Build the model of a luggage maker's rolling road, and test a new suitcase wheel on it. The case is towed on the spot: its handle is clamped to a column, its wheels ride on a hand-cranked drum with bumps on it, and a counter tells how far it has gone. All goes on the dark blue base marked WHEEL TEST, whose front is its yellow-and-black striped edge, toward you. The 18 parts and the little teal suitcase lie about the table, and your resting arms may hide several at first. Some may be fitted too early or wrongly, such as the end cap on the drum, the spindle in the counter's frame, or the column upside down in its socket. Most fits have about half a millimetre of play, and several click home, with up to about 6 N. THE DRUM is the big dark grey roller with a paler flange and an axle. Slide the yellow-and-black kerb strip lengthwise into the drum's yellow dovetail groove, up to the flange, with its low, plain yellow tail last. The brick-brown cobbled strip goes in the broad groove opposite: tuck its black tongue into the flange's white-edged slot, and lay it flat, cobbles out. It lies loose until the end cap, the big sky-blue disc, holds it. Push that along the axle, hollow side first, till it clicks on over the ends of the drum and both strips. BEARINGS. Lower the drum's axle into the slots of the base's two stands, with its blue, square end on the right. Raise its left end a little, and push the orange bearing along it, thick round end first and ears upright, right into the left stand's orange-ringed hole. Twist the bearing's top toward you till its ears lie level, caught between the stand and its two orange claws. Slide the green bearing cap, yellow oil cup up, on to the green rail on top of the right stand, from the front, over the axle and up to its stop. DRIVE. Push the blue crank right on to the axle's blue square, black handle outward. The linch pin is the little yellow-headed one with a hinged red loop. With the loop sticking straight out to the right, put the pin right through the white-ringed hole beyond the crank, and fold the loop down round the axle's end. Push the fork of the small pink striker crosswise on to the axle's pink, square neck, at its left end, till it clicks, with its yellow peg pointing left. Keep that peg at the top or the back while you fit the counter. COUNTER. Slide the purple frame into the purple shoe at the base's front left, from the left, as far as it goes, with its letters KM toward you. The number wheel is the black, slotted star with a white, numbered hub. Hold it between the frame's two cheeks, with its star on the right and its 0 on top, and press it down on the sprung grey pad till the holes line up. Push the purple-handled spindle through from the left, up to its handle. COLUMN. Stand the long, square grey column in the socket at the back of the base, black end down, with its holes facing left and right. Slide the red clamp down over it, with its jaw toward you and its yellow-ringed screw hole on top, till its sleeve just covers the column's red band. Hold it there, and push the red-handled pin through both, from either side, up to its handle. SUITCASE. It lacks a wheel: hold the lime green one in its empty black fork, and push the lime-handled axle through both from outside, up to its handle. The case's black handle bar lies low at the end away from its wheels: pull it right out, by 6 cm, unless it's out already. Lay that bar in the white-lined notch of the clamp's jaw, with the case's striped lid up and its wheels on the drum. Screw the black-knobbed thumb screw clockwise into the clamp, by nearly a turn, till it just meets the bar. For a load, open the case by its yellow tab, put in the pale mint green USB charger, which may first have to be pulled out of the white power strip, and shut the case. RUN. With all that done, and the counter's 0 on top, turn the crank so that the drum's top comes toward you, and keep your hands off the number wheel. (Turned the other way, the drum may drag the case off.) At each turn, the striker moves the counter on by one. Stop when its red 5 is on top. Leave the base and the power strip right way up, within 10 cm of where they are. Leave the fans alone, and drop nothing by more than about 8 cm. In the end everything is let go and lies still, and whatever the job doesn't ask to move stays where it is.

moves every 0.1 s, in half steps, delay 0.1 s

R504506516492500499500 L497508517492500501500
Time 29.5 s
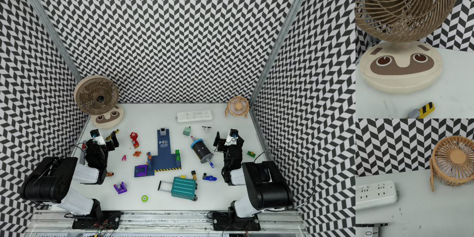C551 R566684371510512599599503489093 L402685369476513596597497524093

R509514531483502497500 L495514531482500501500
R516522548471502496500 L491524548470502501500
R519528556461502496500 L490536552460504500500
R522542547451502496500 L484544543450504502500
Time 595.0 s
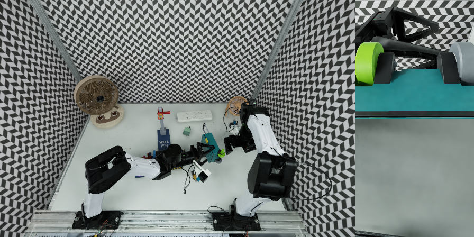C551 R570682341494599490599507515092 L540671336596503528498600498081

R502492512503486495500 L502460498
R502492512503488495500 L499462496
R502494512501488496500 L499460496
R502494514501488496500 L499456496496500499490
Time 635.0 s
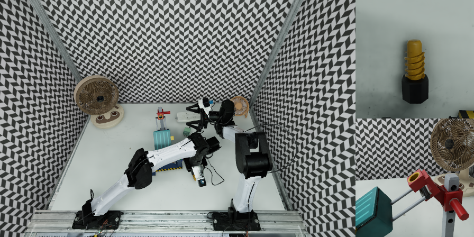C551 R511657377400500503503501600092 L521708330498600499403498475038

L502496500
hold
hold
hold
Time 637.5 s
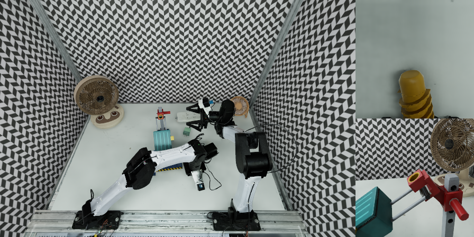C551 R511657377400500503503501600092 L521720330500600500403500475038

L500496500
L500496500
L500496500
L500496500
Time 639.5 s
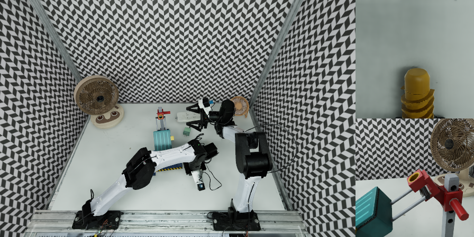C551 R511657377400500503503500600092 L521719330500600501403501475021

L498502500498500500489
L498504500498500500489
L498504500
L498504498
L498504498
L498504498
L498504498
hold
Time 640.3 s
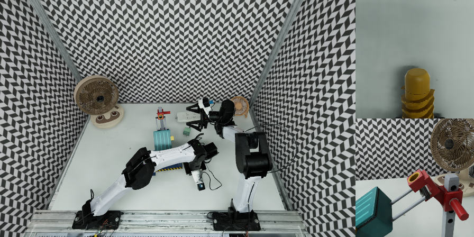C551 R511657377400500503503500600092 L521719330501600501403501475021

hold
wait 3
L502474502
L502448500
L511408504506500489490
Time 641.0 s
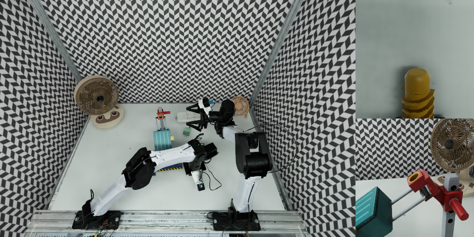C551 R511657377400500503503500600092 L521718330500600500403500475021

L517380507511500480490
L518360509514500474490
L522348511517500469490
L520346509519500467490
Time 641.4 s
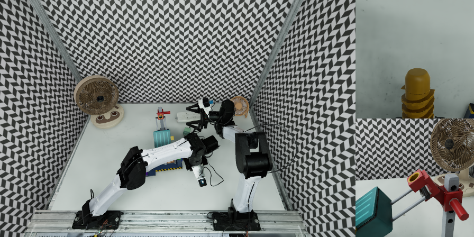C551 R511657377400500503503500600092 L523701331510599505404511475021

L515352506517500467490
L507356507515496467490
L504356512513490464490
L498370514504480463490
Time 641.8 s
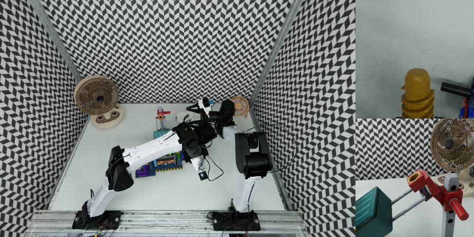C551 R511657377400500503503500600092 L525678332527595514407530476021

L496384515498470462490
L495404519488462463490
L494422523484456464490
L498436525479456467490
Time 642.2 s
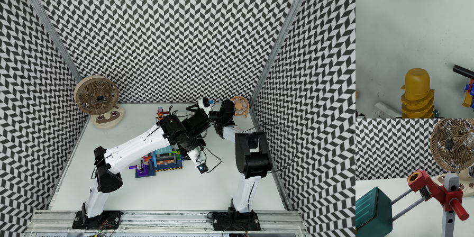C551 R511657377400500503503500600092 L523661332540590517417544465021

L500440524477454467490
L502448524475456468490
L502448524472456466490
L502446524472456466490
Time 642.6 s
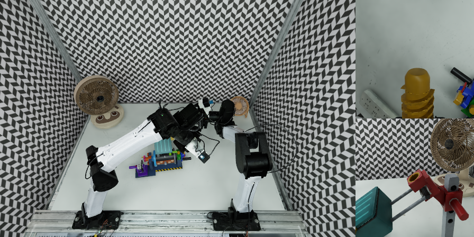C551 R511657377400500503503500600092 L520655335547587516432547444021

L502448524472456466490
L504456524471456468490
L504462526469456470490
L504466528467456471490
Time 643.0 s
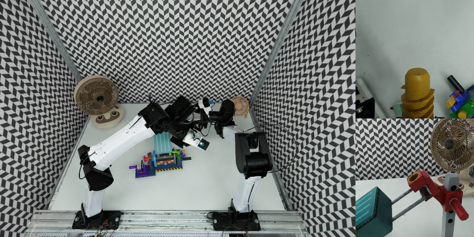C551 R511657377400500503503500600092 L518649337554583514451545425021

L504466528467458471490
L502464526467458471490
L502462524467458471490
L502464526465460471490
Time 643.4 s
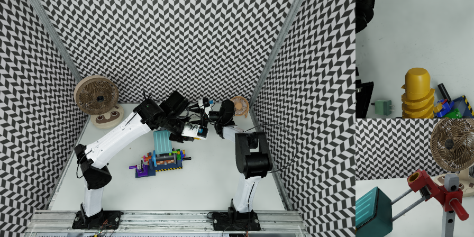C551 R511657377400500503503500600092 L516647340559580512472534410021

L504464526465460471490
L502468528465460471490
L502468528463460473490
L502466528463462473490
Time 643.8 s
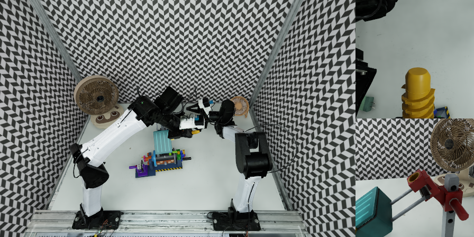C551 R511657377400500503503500600092 L514644343563577509494517402021

L503464530465462473490
L503464530465462473490
L502462528465462473490
L503468522476474477490
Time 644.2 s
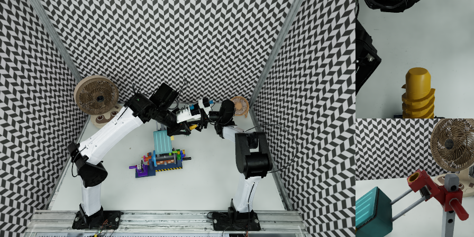C551 R511657377400500503503500600092 L512643346568573507513497401021

L503470522479476479490
L503474522477476481490
L504474524479478481490
L502474526479476481490
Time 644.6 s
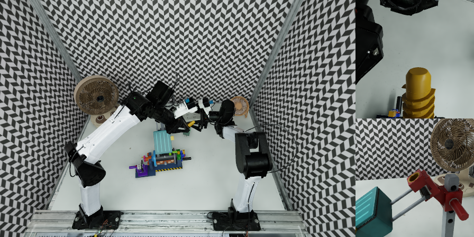C551 R511657377400500503503500600092 L511641347571570505525482405021

L502474526477476481490
L502474526479476481490
L503474522487484484490
L507478519496490486490
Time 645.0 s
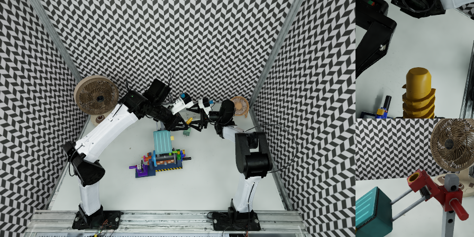C551 R511657377400500503503500600092 L509640349573568504534468412021

L510478515502494490490
L510478515505496491490
L508480515507496491490
L508480515507498491490
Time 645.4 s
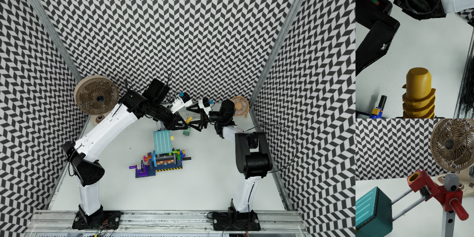C551 R511657377400500503503500600092 L509640349574567504536465414021

L508482515507498493490
L506486511505498495490
L503490508
L501492506
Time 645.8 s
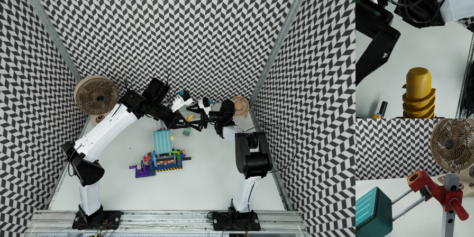C551 R511657377400500503503500600092 L510638350576565506536465413021

L499494504
L499496504
hold
hold
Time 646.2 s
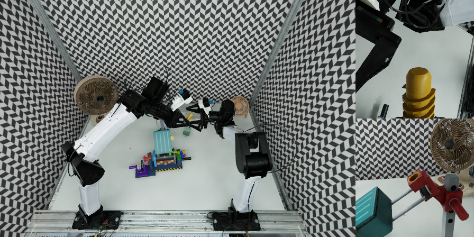C551 R511657377400500503503500600092 L510637351577564507536466413021

L500506500
L500508500
L500508500
L500508500
L500508500
L500506500
L500506500
L500506500
L500506500
L500506498
L500506498
L495504505485492496490
L489502510472484492490
